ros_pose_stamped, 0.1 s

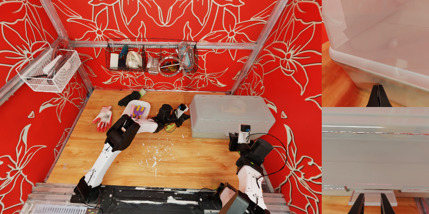R 284 -402 133, 92 1 -38, 1 -100 2, 22. L 439 -184 74, 33 -91 -24, -94 -34 2, 0. Camera -98 -34 794, 65 3 -76, 4 -100 -1
right_pose: {position: {x: 0.2837, y: -0.4021, z: 0.1327}, orientation: {x: 0.831, y: 0.011, z: 0.556, w: 0.004}}
right_gripper: {position: 0.0217}
left_pose: {position: {x: 0.4385, y: -0.1836, z: 0.0738}, orientation: {x: 0.647, y: -0.448, z: 0.501, w: 0.360}}
left_gripper: {position: 0.0000}

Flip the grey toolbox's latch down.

right_pose: {position: {x: 0.2773, y: -0.4016, z: 0.1159}, orientation: {x: 0.823, y: -0.004, z: 0.568, w: -0.003}}
left_pose: {position: {x: 0.4330, y: -0.1891, z: 0.0768}, orientation: {x: 0.640, y: -0.454, z: 0.499, w: 0.368}}
